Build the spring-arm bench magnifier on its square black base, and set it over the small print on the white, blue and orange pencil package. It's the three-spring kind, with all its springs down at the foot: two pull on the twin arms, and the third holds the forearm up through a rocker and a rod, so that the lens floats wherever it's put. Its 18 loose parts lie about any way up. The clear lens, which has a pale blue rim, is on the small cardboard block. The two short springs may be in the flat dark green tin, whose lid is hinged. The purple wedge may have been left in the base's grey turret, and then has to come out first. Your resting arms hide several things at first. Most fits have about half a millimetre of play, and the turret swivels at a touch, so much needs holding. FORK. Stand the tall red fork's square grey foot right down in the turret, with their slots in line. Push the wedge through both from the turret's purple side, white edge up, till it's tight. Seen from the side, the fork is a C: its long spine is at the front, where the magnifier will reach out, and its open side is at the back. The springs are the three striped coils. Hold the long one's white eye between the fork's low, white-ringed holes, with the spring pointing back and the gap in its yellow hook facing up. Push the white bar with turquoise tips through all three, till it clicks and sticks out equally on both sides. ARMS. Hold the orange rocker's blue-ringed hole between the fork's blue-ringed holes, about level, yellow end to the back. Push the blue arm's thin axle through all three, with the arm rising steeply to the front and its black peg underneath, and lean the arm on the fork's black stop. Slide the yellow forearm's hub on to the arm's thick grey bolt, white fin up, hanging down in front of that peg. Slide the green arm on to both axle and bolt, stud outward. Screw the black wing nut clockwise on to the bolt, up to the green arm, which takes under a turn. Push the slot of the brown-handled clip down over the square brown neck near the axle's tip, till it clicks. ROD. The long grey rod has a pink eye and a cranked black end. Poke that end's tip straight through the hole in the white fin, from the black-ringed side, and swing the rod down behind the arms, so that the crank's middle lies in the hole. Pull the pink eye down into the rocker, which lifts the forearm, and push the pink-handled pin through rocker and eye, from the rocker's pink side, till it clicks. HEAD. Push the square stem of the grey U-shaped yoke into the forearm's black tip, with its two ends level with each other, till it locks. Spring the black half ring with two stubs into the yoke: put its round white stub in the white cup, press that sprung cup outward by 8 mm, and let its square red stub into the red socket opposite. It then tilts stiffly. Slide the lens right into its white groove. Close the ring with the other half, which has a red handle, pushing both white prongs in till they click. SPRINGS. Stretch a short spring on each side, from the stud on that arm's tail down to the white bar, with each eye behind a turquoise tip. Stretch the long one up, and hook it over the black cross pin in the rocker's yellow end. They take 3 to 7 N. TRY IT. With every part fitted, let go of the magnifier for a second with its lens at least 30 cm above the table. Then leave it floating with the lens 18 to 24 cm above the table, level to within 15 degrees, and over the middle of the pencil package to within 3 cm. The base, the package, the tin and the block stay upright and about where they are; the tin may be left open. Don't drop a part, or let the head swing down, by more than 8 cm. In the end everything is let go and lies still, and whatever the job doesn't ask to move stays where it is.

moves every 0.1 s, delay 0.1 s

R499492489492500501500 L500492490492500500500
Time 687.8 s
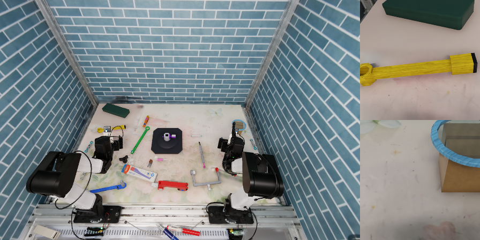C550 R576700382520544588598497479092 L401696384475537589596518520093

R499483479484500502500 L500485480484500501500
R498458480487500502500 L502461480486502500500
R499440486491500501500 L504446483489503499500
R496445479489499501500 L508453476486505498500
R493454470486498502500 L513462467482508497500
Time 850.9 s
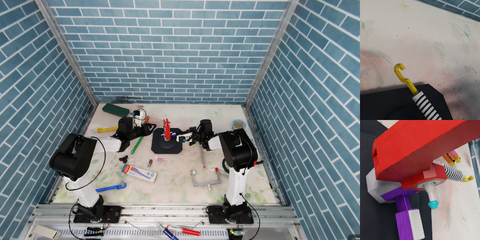C550 R501698391417537542499424565015 L463687397563537569573441465040

L489523480496499524500
L494527479493501521500
L498530477490502519500
L500529477490502517500
L500525480490502515500
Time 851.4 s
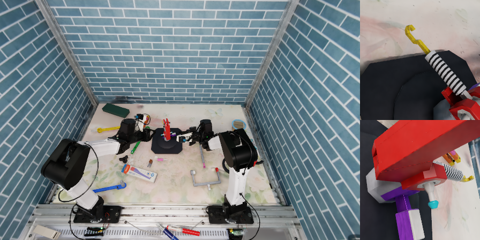C550 R501698391417537542499424565015 L463692389555553565583458464040

L499520484492501513500
L497513492495500510500
L497508495497499508500
L498504497498499507500
L500503496498500507500
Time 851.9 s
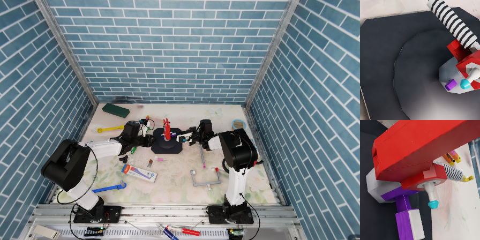C550 R501698391417537542499424565015 L463699382550565557586465464040

L500503496498500507500
L500504496498500507500
L499504496498500507500
L498503499499500505500
L498501501500499504500
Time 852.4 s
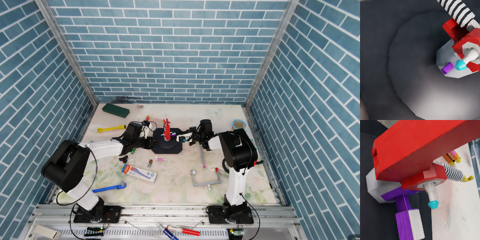C550 R501698391417537542499424565015 L464701379548570553587468463040

L497499503500498503500
L498499503501498503500
L498498504501498503500
L498498504501498502500
L499498504
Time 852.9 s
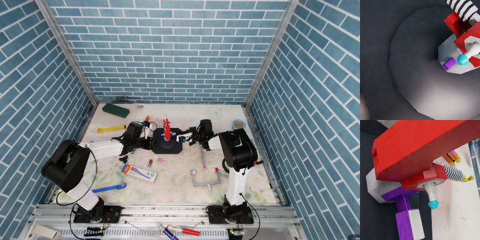C550 R501698391417537542499424565015 L464701379547571553588470463040

L499499502
hold
hold
hold
L502504493498502503500
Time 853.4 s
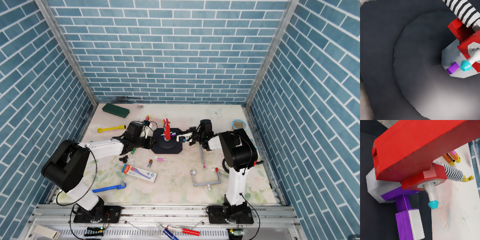C550 R501698391417537542499424565015 L464700380545571554589471464040

L505507485495505507500
L505510479494506510500
L503511477493507511500
L498512476492506512500
L496513475492506512500
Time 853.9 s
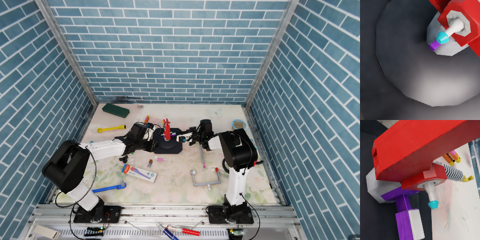C550 R501698391417537542499424565015 L466703374542577547588476459040

L496512474492506512500
L495511473492506513500
L494510474492507513500
L494508476493507512500
L493507478494506511500
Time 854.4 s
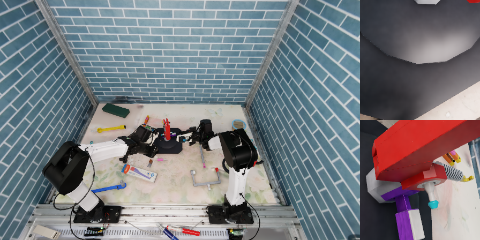C550 R501698391417537542499424565015 L467705365535586537587485453040

L494507479494505510500
L494506481495505509500
L493505483495504508500
L492505484495504508500
L492505484495503508500
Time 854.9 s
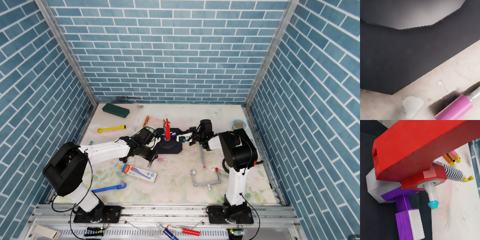C550 R501698391417537542499424565015 L466706359529591531585491448040

L492505484495504508500
L492505484495504508500
L491504484495504508500
L491504484496504508500
L490504483496504508500
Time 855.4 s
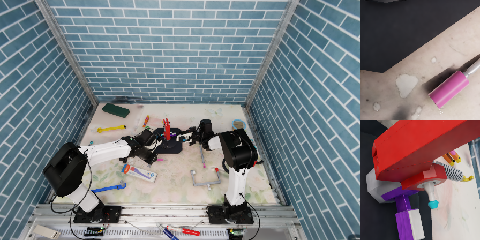C550 R501698391417537542499424565015 L465707355523594526582495443040

L490504483495504509500
L489504482495504509500
L488504482494504510500
L486505480494504510500
L485504480494505511500
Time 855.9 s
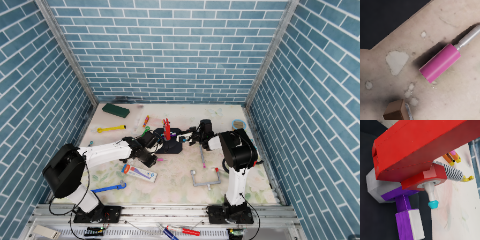C550 R501698391417537542499424565015 L464707350517596522579500439040

L484503478493506512500
L483502477493506513500
L481501475493507514500
L479501473492507515500
L476500472492509516500
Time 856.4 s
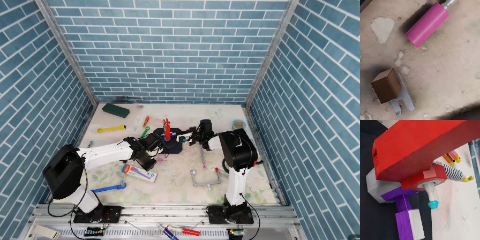C550 R501698391417537542499424565015 L461706343507598516573506431040

L474499472492510517500
L471497472492513519500
L469496471491515521500
L467495472491517522500
L465495473491519522500
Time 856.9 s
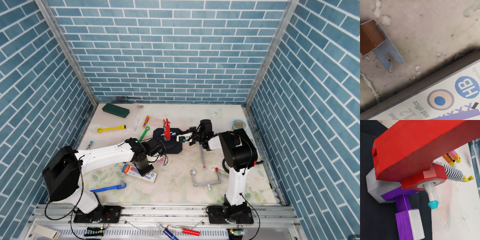C550 R501698391417537542499424565015 L456704336494599511560512421040

L462494474490520523500
L461492475490520523500
L461490476489520523500
L461488476489520523500
L461486478488520523500
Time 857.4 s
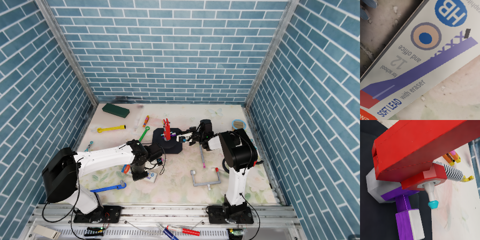C550 R501698391417537542499424565015 L448701329477597508536516408040

L461485478488521523500
L461483479487521524500
L460482479487521524500
L460480481487520524500
L460478482487520525500
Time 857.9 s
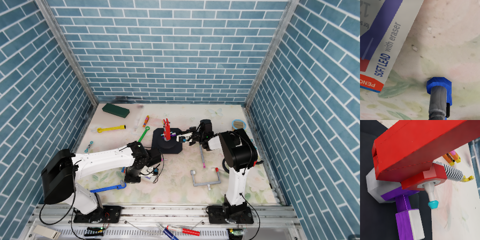C550 R501698391417537542499424565015 L441697325461592508508512401040

L464480484488518523500
L469481485489516521500
L474486488491510516500
L478489490493506513500
L481492492494502511500
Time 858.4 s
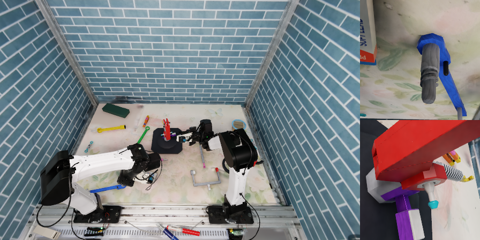C550 R501698391417537542499424565015 L435692322450586510487505401040

L482493492495501511500
L483494493495500510500
L483495492496500510500
L485496493496500509500
L487497494496500508500
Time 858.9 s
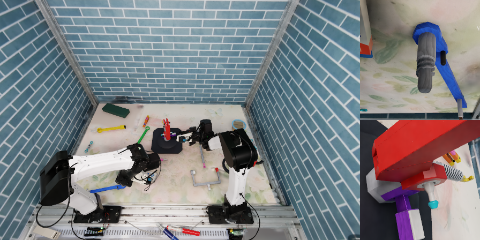C550 R501698391417537542499424565015 L433690321447584510486502401040

L491499495497500506500
L494501497498500504500
L496502498
L498502499
hold
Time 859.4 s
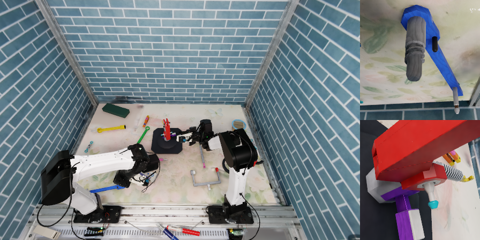C550 R501698391417537542499424565015 L430690320442581508485499401040

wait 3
L503500499498499495500
L506499499496498491500
L509498498494498486500
L512497498493497482500
L516497501495498480500
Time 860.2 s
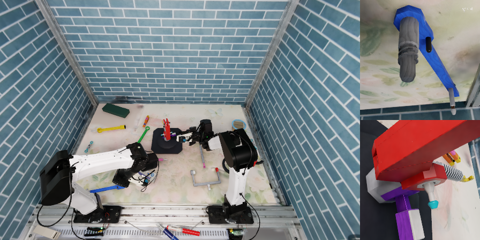C550 R501698391417537542499424565015 L430690319445583503486495401040

L519497504497499479500
L521497508499500478500
L522497509500500477500
L518501510502499477500
L513506510502499477500
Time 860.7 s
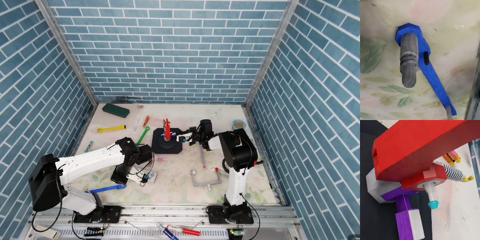C550 R501698391417537542499424565015 L432689320460592498488492401040

L509511507502499481500
L507514504501500484500
L510514504501502486500
L511512506501502486500
L512510507502502487500
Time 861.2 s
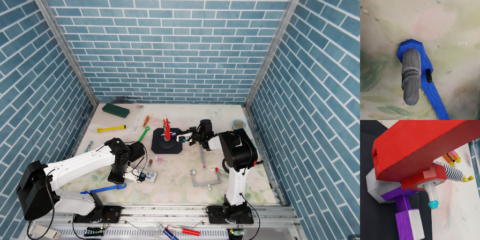C550 R501698391417537542499424565015 L430694320472596496489492401040

L513509507503502487500
L512508507503502487500
L512508507503501487500
L512508508504501487500
L512508507504502487500
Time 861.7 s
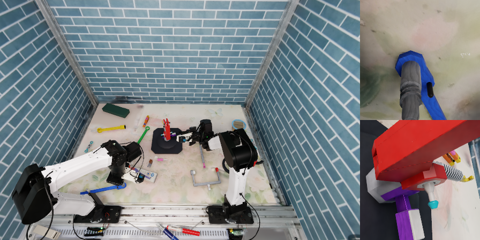C550 R501698391417537542499424565015 L429698320478597495487492401040

L512507507504502487500
L513506508504502488500
L513506509504502488500
L513506509504501488500
L512507509505501488500
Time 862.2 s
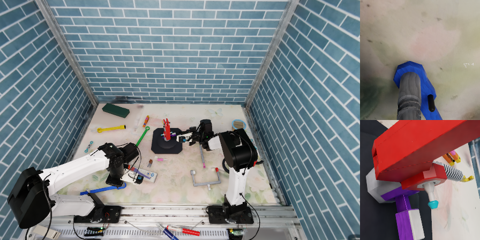C550 R501698391417537542499424565015 L429701320483599495485493401040

L513507510505501488500
L513508510505501489500
L514509511505500490500
L514510511505500491500
L514510511505500491500
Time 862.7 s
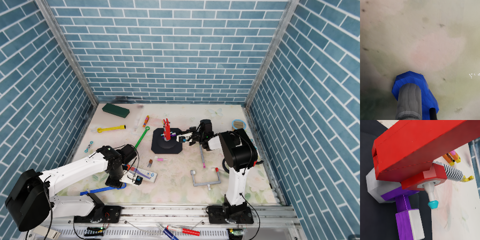C550 R501698391417537542499424565015 L428705320487599496484494401040

L513511510505500492500
L513510510504500492500
L513509510504500492500
L512507509503500493500
L511507507502500493500
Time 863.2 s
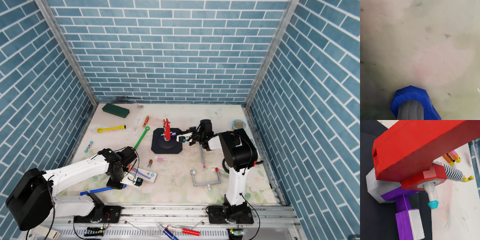C550 R501698391417537542499424565015 L428709320488599497484495401040

L509507506502500494500
L509506505502500494500
L510503507502500494500
L512501508503500493500
L512500509503500493500
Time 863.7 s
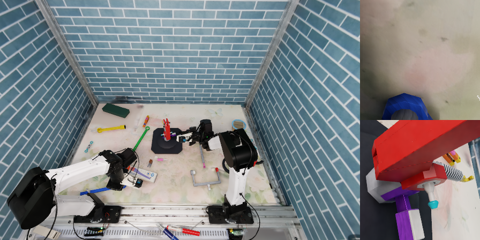C550 R501698391417537542499424565015 L427712319487599496484494401040

L512500508503500493500
L512500508503499493500
L510499507502499494500
L507499505502500496500
L505499503501500497500
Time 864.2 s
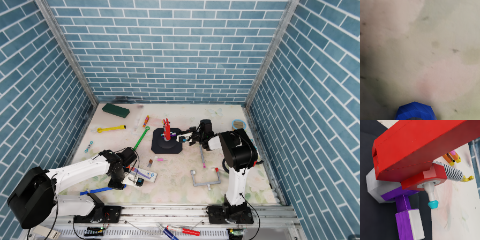C550 R501698391417537542499424565015 L429712320492600497484496401040

L503499502
L502498501
hold
hold
hold
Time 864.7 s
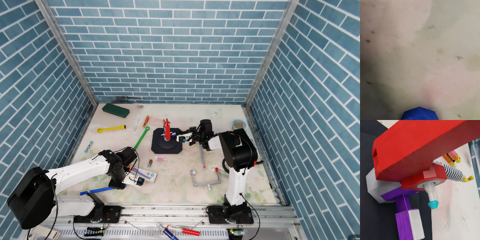C550 R501698391417537542499424565015 L430712321494600498484497401040

hold
hold
L500499501500500501467
L499499501500500501467
L499499501500500501483
L499500500500500501492
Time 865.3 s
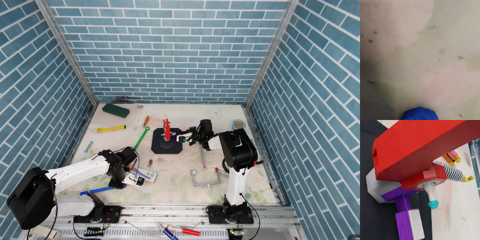C550 R501698391417537542499424565015 L431712321494600498484497401017

L499500500500500501492
L499500500500500501492
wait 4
R500499501495502501523 L499496500
R500497502490504503523 L499491500
R501496502485505504513 L500487500
R501493504483506505500 L499485499
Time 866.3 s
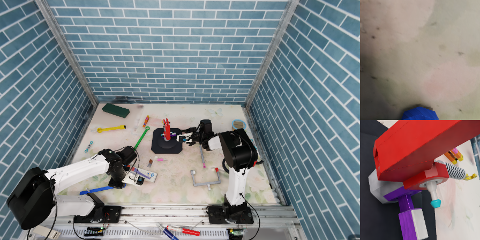C550 R501699390417538541501428569037 L430710321493600498484497401017

R500484508481507507500 L499474498
R501477510480508509500 L498463497
R501480508484506507500 L498469497
R502482506486505506500 L503479501502500497490
R501485503487504506500 L507490505503500494490
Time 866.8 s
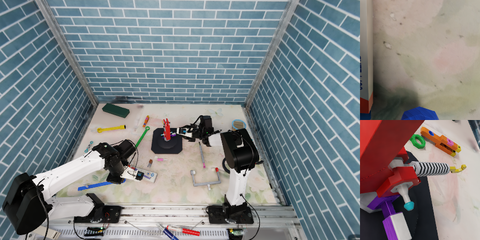C550 R501695393418540540512443581037 L432699323495600501484500401017

R500484503487504506500 L515491513507500491490
R500480504488504507500 L522488520510500487490
R500473506485506508500 L528481528513500483490
R501468507481507510500 L534474534516500480490
R502464507478508511500 L536467538519501478490
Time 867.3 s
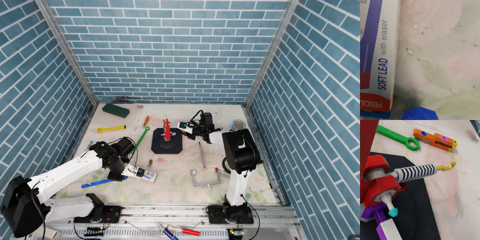C550 R502691395418541540522458588037 L436696327503600508485508401017

R503463506476509512500 L537463539520502477490
R503465503475509512500 L535458538521502477490
R503466500474509512500 L535454539522503477490
R503466499474509512500 L535449538523504477490
R503464498474509513500 L535445538523504477490
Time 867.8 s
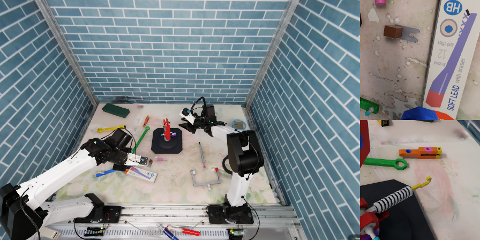C550 R503679398418541540537485592037 L446684339524593527488531406017

R502468497477507511500 L531449534522505479490
R501473497481505510500 L527453530520505482490
R499477496484503508500 L524456527519505484490
R499479496486503508500 L523456525519505484490
R499482497490502506500 L520462521516504486490
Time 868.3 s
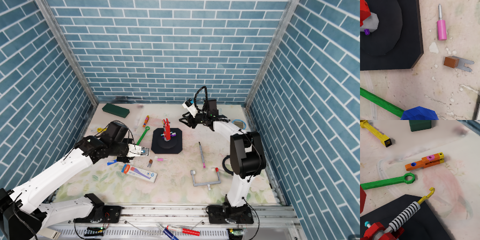C550 R504671398417541538546512588037 L453672347539582541492548413017

R498481498492501506500 L518463520516504487490
R497481498493500505500 L518464520516504488490
R497480499494500505500 L518463521516504488490
R497482498495500505500 L517464520516504488490
R497485498495500504500 L516466518515504489490
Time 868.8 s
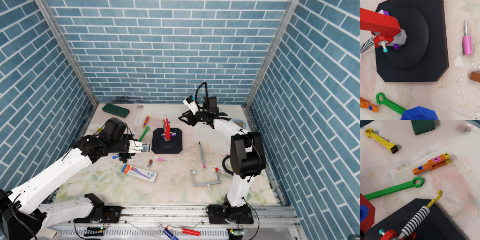C550 R503668398416541536548524584037 L456667351545576547493556417017

R496486498496499504500 L515468517514504490490
R496485498497499504500 L514469516513504490490
R496485499497499504500 L514468516513504490490
R496487499497499503500 L514469516513503490490
R496487499498498503500 L513471514512503491490
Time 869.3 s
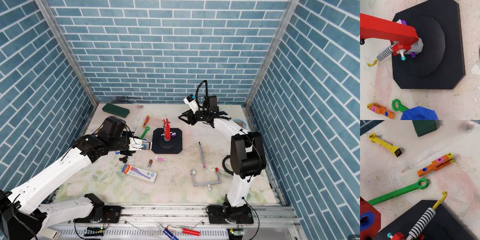C550 R503666398416541535549531582037 L458663353549571551493561421017

R497488499500498502500 L512474512510503492490
R498491499 L511476511509503492490
R498492499 L511477511509503492490
R498492499 L510478510509502493490
R498493499 L510479510509502493490
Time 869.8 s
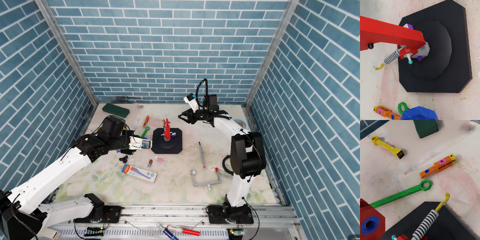C550 R503665398415540535549532581037 L459662354551569552494563422017

R498496499 L509480509508502494490
R499498499 L507483508507501494490
L505487506505501496490
L502492504503500498490
L500496501
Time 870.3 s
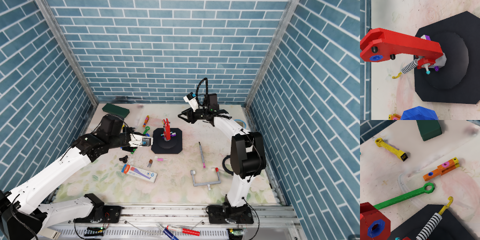C550 R502663398414539534547533582037 L461657357555563555496568427017

hold
hold
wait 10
R496496501494501503500 L506491509506502498490
R492493502487502506500 L512480518512504495490
R492493502486502506500 L513478520513504494490
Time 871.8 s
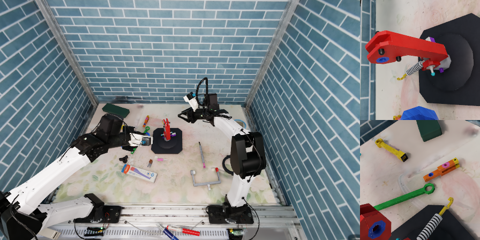C550 R502662398414539534548534581037 L461655357556561556496570429017

R488497500481502507500 L518471525516506493490
R485505498475501507500 L522466527519508492490
R486511498477500505500 L519471522516507493490
R486512498475501506500 L519467522519507492490
R486511497473501506500 L520462523521508492490
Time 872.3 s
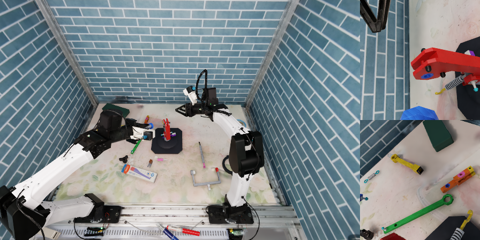C550 R499655400412536531546550573037 L466647365563547562497581441017

R483508497470502507500 L521457526524508491490
R481505497469502507500 L520453526526509491490
R482506496467502507500 L517459523523507493490
R482507496466501507500 L514465520520506494490
R483508496466501506500 L511476514514505495490
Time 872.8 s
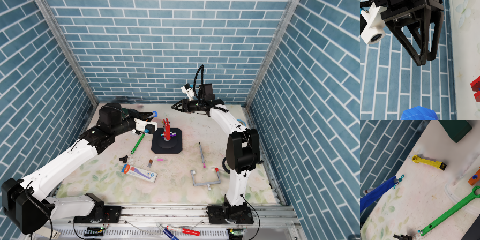C550 R493651400409535523542572555037 L471636373570527566500592461017

R483509495465501505500 L508484508510503497490
R483509493465502505500 L506489504506503497490
R483508493465502505500 L505492503505502498490
R483508492465501504500 L505494502504502498490
R483507494465501504500 L505495503503502498490
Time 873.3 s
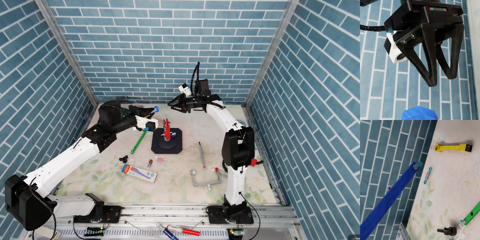C550 R488647399407533515536590526037 L472632375572520567502595469017

R483508493465501503500 L504497502
R484509492465501502500 L503500502
R484509492465501502500
R484509492465501501500
R484510492465501501500
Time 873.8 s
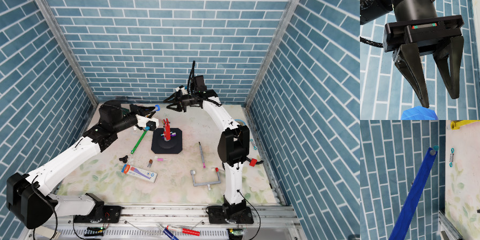C550 R483643397405531506531595494037 L473631376573517566503596472017

R484509491465500500500
R488512493473500500500
R490513493474500499500
R491514494475500499500
R490512495476499499500
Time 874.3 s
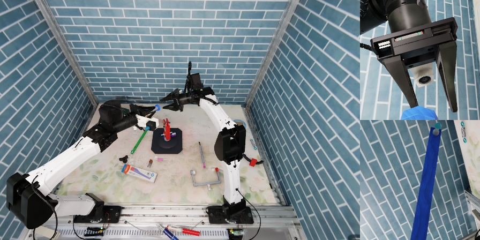C550 R479641395405530499528590466037 L473631376573517566503596472017

R488511496480499499500
R488512496483498499500
R489512496485498499500
R490513498487498499500
R493515499490499499500
